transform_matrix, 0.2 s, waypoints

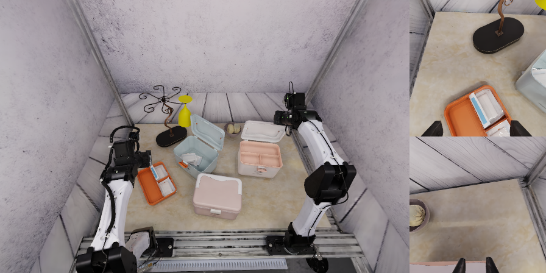R 518 -326 287, 71 -11 -70, -16 -99 -1, 21. L 329 349 245, 75 5 -65, 7 -100 0, 60. Camera -121 75 900, 65 -2 -76, -2 -100 1
right matrix: 0.686 -0.159 0.710 0.518 -0.117 -0.987 -0.108 -0.326 0.718 -0.009 -0.696 0.287; gripper: 0.021
left matrix: 0.653 0.069 0.754 0.329 0.047 -0.998 0.051 0.349 0.756 0.003 -0.655 0.245; gripper: 0.060

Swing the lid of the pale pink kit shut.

right matrix: 0.714 -0.152 0.684 0.478 -0.112 -0.988 -0.103 -0.319 0.692 -0.003 -0.722 0.271; gripper: 0.020
left matrix: 0.653 0.071 0.754 0.329 0.047 -0.998 0.052 0.349 0.756 0.002 -0.655 0.245
